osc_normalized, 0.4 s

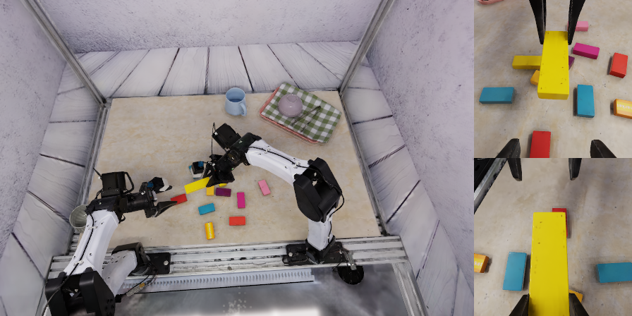R 247 59 127, -21 65 -73, 95 31 1, 29. L 201 187 125, 31 -81 -50, -93 -35 -1, 52. Camera -116 -20 955, 48 -3 -88, -6 -100 0

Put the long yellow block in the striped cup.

[0.000, -0.003, -0.004, -0.005, -0.002, 0.000, 0.58, -0.002, -0.003, 0.004, 0.003, -0.001, -0.004, -0.15]
